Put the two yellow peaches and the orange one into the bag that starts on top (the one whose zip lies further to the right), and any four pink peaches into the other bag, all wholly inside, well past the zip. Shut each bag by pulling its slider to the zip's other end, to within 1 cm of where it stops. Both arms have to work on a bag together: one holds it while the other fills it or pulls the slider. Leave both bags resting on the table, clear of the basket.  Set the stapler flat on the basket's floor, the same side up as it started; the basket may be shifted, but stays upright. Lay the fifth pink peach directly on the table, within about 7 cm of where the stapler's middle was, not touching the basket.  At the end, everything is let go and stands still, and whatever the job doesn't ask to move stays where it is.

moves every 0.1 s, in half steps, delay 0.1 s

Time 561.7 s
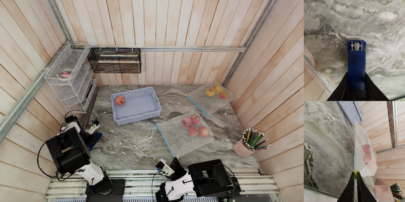C552 R535710309512531594552417521008 L406719340508598518591500460032

R500512496493506513493
R500510496495504509493
R500506498497502506493
hold
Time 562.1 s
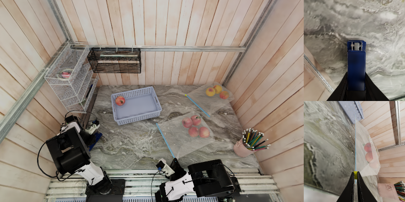C552 R534711309513534593556420522008 L406719340508598518591500460032

hold
hold
R502496502
R502496502
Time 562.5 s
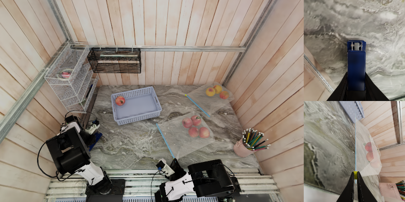C552 R534712309513535593557421522008 L406719340508598518591500460032

R502496502
R500496502
R500494502
R500494500
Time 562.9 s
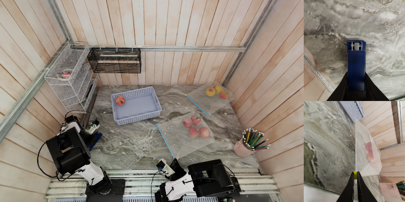C552 R535712309513535593557421522008 L406719340508598518591500460032

R500494500
R500496502
hold
hold
R500496500502500498514 L509472489496500496490
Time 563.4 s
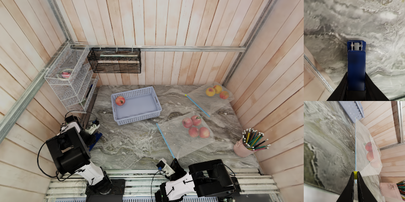C552 R535712309512535593558422522008 L406719340508598518591500460032

L518446478491500493490
R500494502503498494500 L524420467487500491490
R505482508508492479491 L519424474491500495490
R507480507507490475504 L518420482496498496490
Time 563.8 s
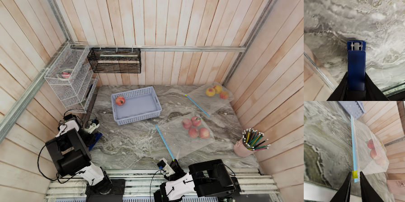C552 R534714308513540591567429522018 L408711338511598514591495460032

R507480507507490475506 L519418488
R507480507507492477505 L517410494498496498490
R505482506508494481511 L525404505504494502490
R502488504505496487512 L535408510506492501490
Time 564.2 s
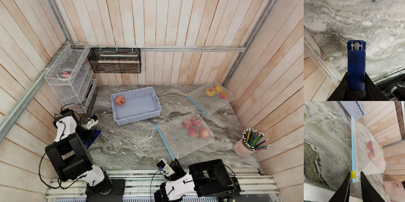C552 R534712308513537592561424522028 L410699338511598514592495460032

R504494504503496492507 L542414511506492499490
R498488498503498492500 L545422521508492499490
R489476493503500492500 L544426533510492501490
R483468490501502492500 L544432537512492503490
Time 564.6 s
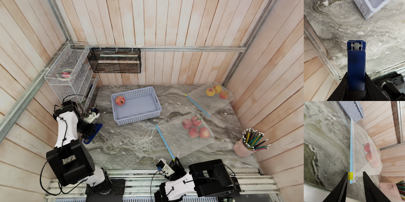C552 R533710308513535593557421522034 L417688342511598517592497461032

R475470489500500496500 L544446551514492502490
R475476489 L541460560514490502490
R470480487498498500500 L542470570514490502490
R470474487495490507512 L541482578512492503490
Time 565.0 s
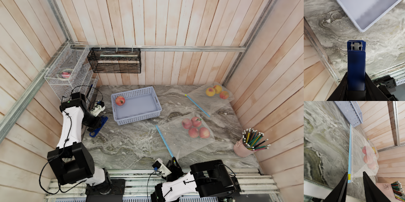C552 R528704307512535593556420523034 L426681350511597521592498461032

R475468489493482511512 L540492586512492503490
R475460491490478517507 L540494590514492502490
R479468494490482519500 L524492572514492502490
R487466495490484521513 L524490574514494502490
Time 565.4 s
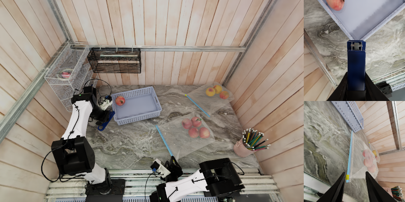C552 R525698306502538592557424530046 L435681360511597522592498461032

R498464498490484521513 L529490577514494502490
R506454497489484525508 L538490588515496504490
R498464496493488523500 L549492593514498502490
R489484495494494517500 L549492595516496502490
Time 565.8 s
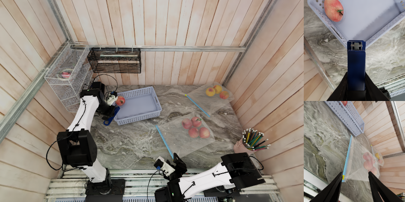C552 R527690306492542590561431538059 L442682369512597523592499460032

R487506495497496508500 L545492594516494502490
R489512495497498506500 L546492591516494502490
R491512495497500508500 L547492593514494502490
R492512497497500508500 L546492591514496500490
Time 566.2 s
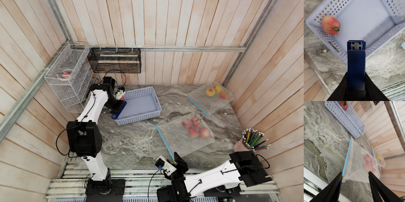C552 R527689306490542590561431539059 L451682380512596526592500460032

R494510497497500508500 L546494591514496500490
R496508496 L548496585510496501490
R496504498 L545498579510496503490
L547498577510496503490
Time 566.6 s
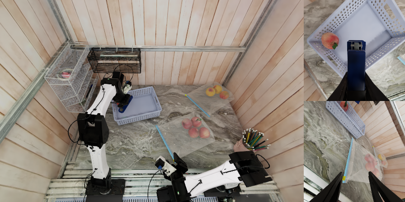C552 R526690306489542590563433539059 L460683393512595529591500460032

L547500575510496503490
L545500577510496501490
L538520574508498501490
L532540567504498504490
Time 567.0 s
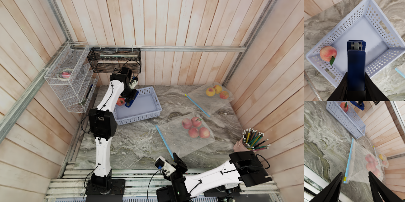C552 R525690305488542590564434540059 L469684404513594532591501459032

L515538545
L505552530496498504490
L496562519494498505490
L494554521498498504490
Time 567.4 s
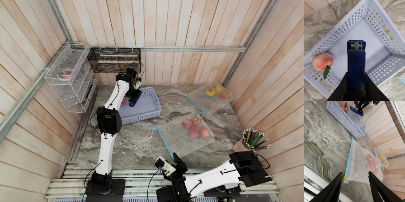C552 R525690305488542590564434540059 L471693408512596527591500459032

L496568521496498504490
L494580521495498507490
L494584521493498507490
L494582519495498507490
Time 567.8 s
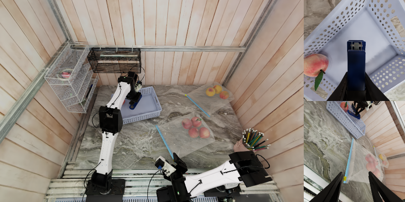C552 R525691305488543590564434540059 L471703408510597521591499459032

L496566521498498504490
L497544525
L499536526506500503490
L498534522
